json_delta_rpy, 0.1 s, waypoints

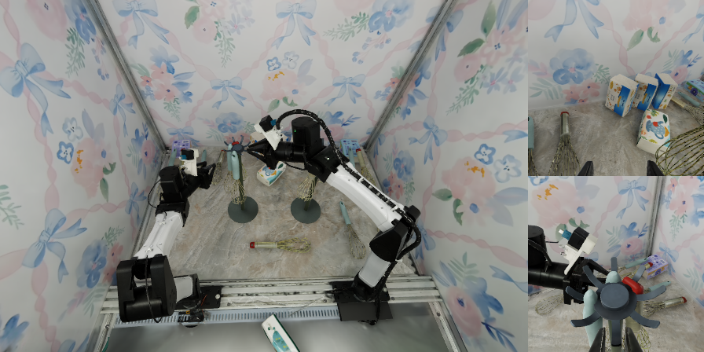R 354 85 408, 36 89 -26, 92 -38 -4, 13. L 403 250 271, 87 -46 -17, -42 -88 21, 40. Camera -130 79 913, 60 -5 -80, -4 -100 3

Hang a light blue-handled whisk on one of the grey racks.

{"right": {"position": {"x": 0.5, "y": -0.7, "z": -0.1}, "rotation": {"roll": -0.1, "pitch": -0.2, "yaw": -0.1}}, "left": {"position": {"x": 28.4, "y": 13.7, "z": -22.3}, "rotation": {"roll": 5.5, "pitch": 8.4, "yaw": 3.0}}}
